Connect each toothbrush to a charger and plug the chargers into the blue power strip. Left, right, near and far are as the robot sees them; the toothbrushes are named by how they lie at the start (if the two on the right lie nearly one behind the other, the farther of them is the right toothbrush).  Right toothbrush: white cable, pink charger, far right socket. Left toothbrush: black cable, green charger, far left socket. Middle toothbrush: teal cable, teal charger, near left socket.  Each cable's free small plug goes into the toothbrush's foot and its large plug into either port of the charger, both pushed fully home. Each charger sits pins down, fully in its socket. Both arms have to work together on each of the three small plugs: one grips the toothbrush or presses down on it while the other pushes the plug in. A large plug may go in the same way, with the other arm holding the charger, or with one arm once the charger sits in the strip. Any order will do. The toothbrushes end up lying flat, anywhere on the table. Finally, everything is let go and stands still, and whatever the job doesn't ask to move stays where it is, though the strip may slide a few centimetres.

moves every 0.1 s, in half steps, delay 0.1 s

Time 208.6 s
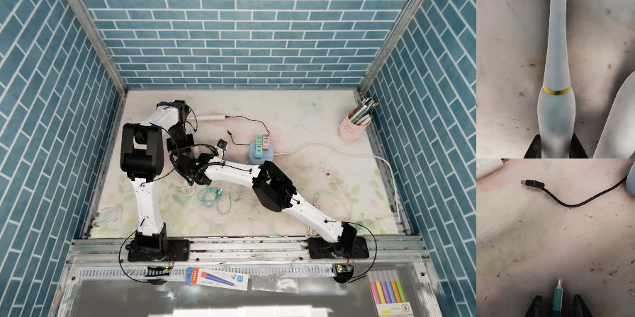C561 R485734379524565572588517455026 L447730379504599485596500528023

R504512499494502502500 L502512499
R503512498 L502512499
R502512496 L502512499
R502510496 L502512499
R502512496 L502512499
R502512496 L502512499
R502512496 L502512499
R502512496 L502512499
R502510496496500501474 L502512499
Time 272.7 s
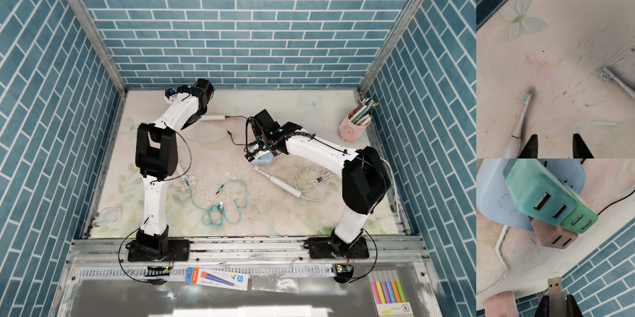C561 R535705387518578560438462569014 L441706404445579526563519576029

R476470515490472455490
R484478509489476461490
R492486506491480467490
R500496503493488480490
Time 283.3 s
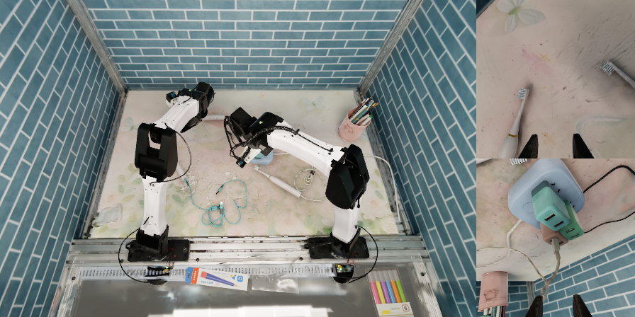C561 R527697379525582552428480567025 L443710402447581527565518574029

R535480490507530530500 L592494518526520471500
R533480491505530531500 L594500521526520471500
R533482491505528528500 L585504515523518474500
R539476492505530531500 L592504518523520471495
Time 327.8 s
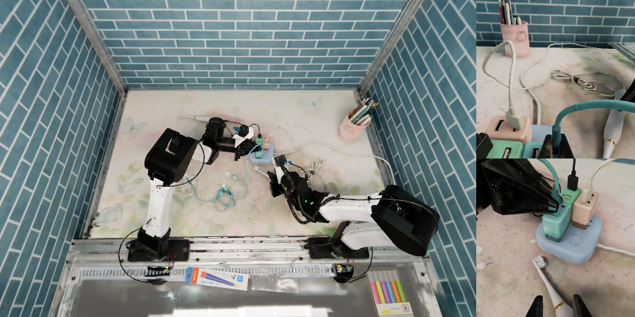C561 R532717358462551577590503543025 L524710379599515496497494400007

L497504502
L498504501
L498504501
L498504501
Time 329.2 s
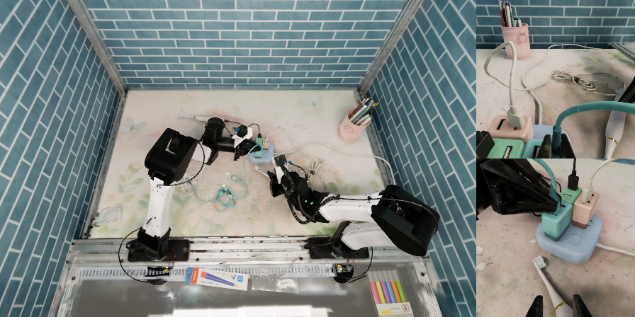C561 R532717358462550577590503543025 L524710379599514496497495400013

hold
L503496498
L503496498
L503496498
L503496498
R504490495500500500512 L490492497
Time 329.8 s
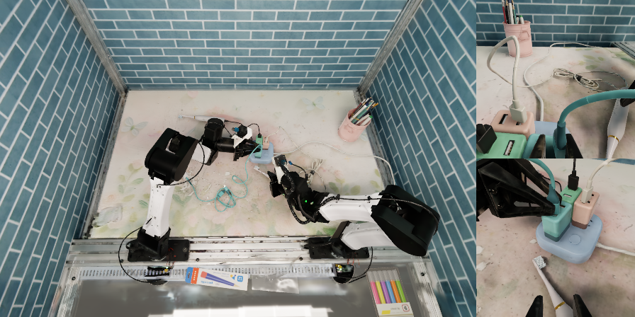C561 R532717358462550577590503543025 L523711380599515497498495400017

R506478488500500500512 L479490498
R513450473500500500523 L464472498
R519432462500500500517 L452454498
R524444465499502498521 L456424497
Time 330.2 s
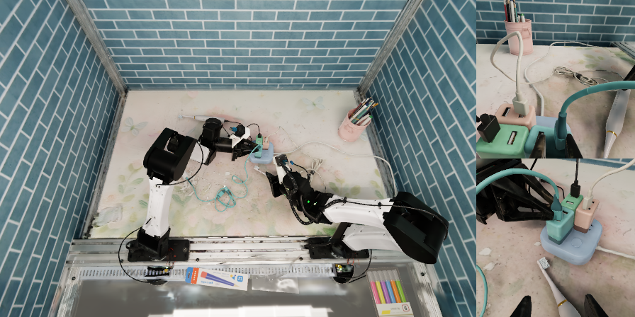C561 R532711356459548578589504544047 L520711380599515498499493400017

R529476472494506492513 L467396495508506497500
R529510479489508485507 L477394489509508496500
R524520485491506487500 L466406490508508497506
R518512494494506492500 L451416493505506496506
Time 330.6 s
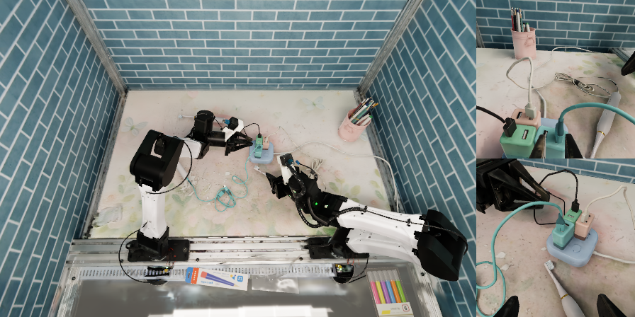C561 R533704352459548578589504545064 L515700380599515499500492400018

R514504499498506497500 L458436496505506496500
R511500502 L457442494508506497524
R508498501 L459450490508508497524
R508496501 L454450491508508497513
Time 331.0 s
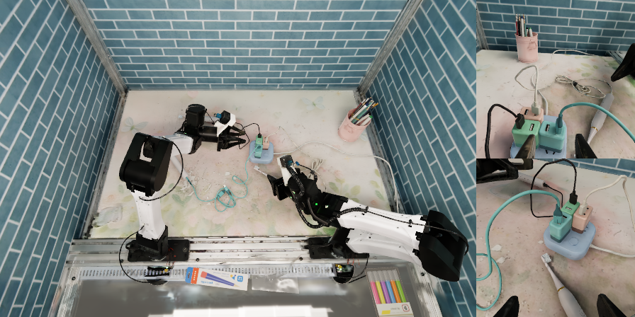C561 R534705351460550577589502545064 L508695381599516499501491400040

R507496503 L455446493509508496500
R504496502 L466448490511508495500
L478454486511508495500
L482458486511508495518
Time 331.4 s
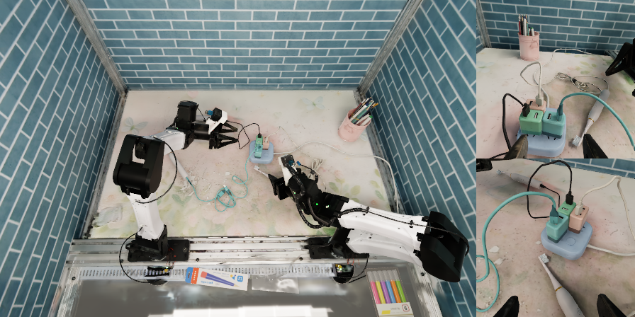C561 R535705351462550578590502543064 L501692382599517499501490400046

L483456490511508495518
L480454492513508493509
L480450492513506493500
L481452491511506492500
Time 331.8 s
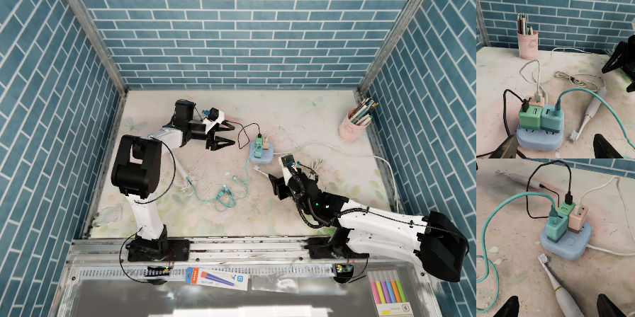C561 R535705351462550578590502543064 L498692381598517499500490401064

L486454491510506493500
L491456491511506492500
L494456492513506493500
L497456492513506493500
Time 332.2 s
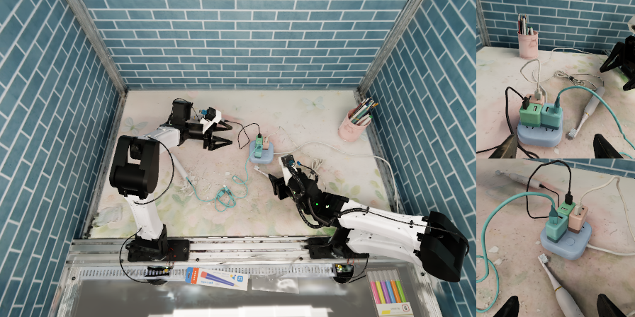C561 R535705351462550578590502543064 L497691381599517498500489401064

L497456492513506493500
L496456495513506493500
L496456495513506493500
L498462497511506495500
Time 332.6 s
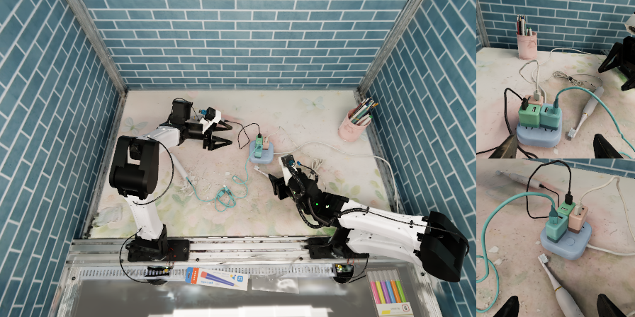C561 R535705351462550578590502543064 L496689381599517498499491400064

L499476496506504495500
L499494496
L500504497
L499506498
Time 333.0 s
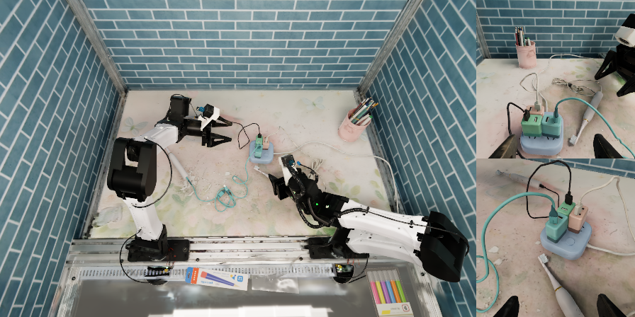C561 R535705351462550578590502543064 L496685380599514496497496400064

L500506500
L500506500
L500508500
L500506500
L500506500
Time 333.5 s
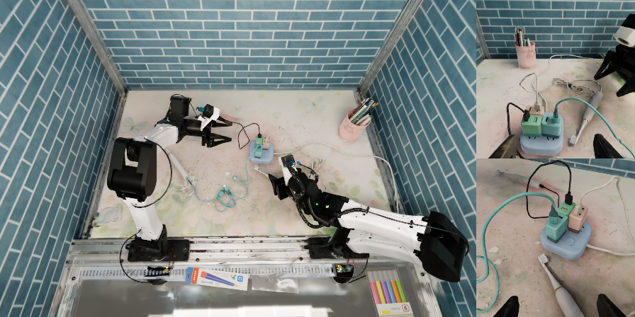C561 R535705351462550578590502543064 L496685380599514496497496400064

L500504500
L500504500
hold
hold
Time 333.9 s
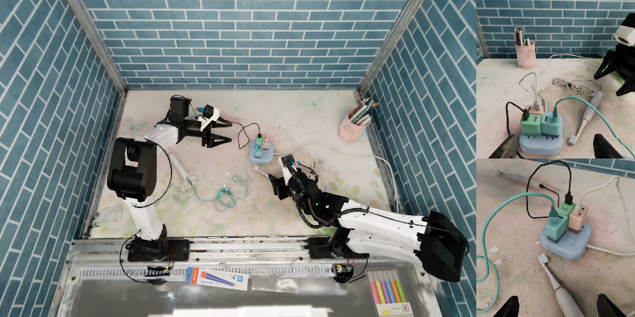C561 R535705351462550578590502543064 L496685380599514496497495400064

hold
hold
hold
hold
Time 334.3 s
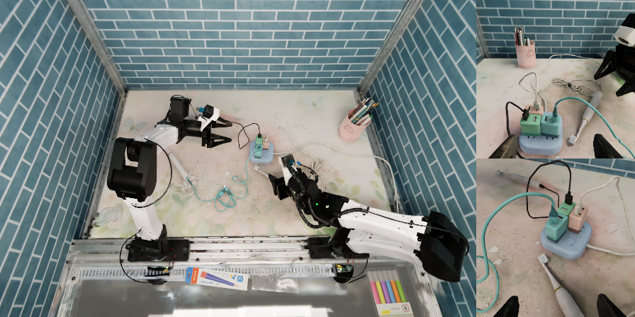C561 R535705351462550578590502543064 L496685380599514496497495400064

hold
hold
hold
hold
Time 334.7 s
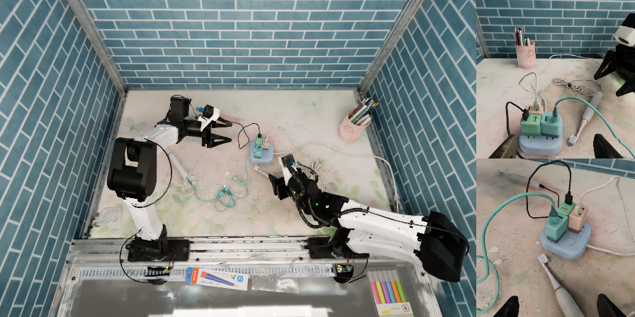C561 R535705351462550578590502543064 L496685380599514496497495400064

hold
hold
hold
hold
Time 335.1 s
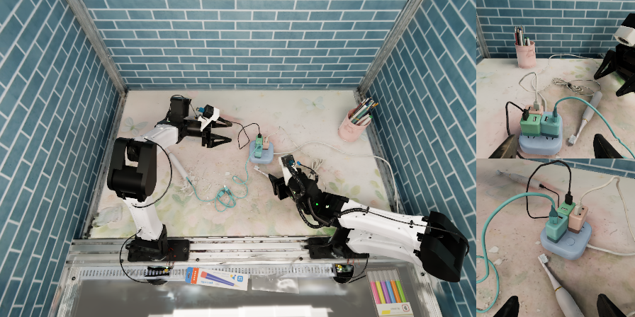C561 R535705351462550578590502543064 L496685380599514496497495400064

done
